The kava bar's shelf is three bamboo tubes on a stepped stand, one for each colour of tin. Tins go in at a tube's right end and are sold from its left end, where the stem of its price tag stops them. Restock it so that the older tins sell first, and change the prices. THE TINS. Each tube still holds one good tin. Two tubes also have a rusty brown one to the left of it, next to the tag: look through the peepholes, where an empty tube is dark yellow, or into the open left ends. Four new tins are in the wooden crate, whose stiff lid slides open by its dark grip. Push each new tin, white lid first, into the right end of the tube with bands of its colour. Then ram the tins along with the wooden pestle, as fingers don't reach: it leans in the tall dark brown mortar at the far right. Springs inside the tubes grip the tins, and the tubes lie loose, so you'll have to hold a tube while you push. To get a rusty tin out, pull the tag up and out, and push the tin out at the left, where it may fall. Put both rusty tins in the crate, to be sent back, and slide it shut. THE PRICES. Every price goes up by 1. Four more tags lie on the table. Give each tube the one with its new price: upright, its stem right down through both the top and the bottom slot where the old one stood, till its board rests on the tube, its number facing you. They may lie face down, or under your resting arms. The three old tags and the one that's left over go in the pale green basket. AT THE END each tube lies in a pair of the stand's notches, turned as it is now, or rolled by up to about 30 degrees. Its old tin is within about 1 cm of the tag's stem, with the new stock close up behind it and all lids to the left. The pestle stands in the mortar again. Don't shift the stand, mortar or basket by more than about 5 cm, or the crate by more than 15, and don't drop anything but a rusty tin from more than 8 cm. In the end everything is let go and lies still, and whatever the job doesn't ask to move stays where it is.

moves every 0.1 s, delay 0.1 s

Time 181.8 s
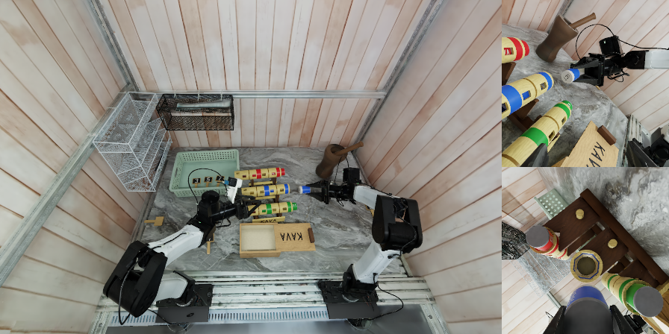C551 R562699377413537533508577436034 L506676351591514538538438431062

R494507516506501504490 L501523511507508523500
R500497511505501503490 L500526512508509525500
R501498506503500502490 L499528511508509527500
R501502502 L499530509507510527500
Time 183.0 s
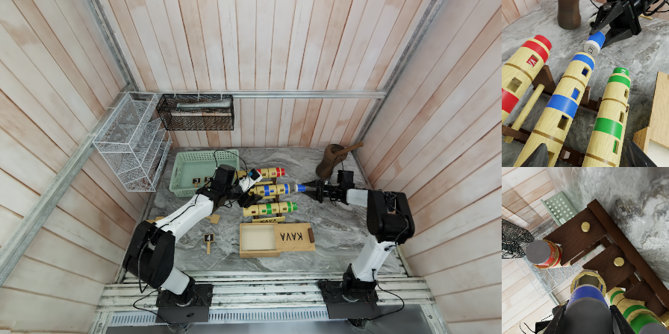C551 R560703382412531536504581441034 L507684365575556534542499409062

L495529507508509528500
L495528508508508528500
L495526509508508528500
L495525509508508528500
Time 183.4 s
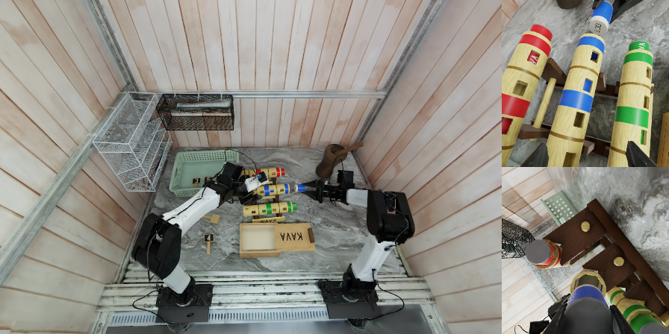C551 R560703382412531536504580441034 L508688369563568537532520407062

L494525509508508528500
L495527509506507525500
L496529509505506523500
L499531509502504518500
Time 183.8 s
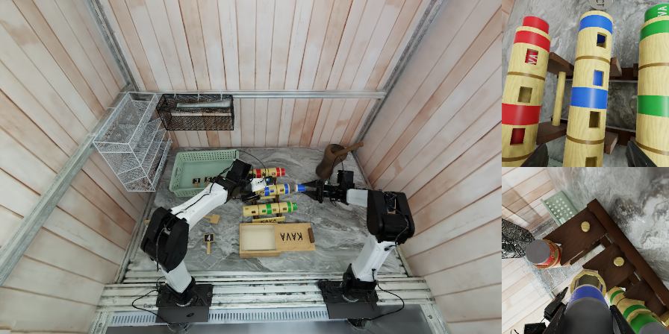C551 R560703382412531536504580441034 L508691374550576542518538409062

L502532508500503513500
L501525505498501509500
L503522505498501506500
L506517505499500503500
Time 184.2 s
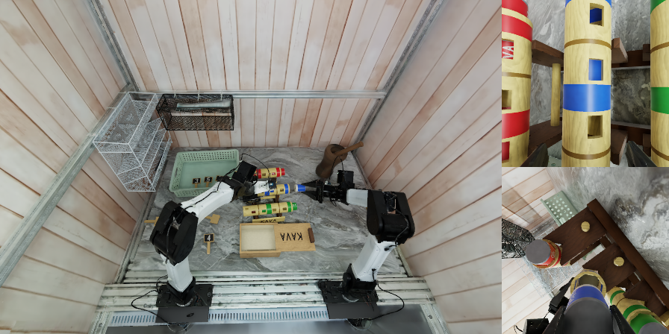C551 R560703382412531536504580441034 L508698376542580542511541410062

L508516506
L506514504
L505514503498501502500
L505514503497500502500
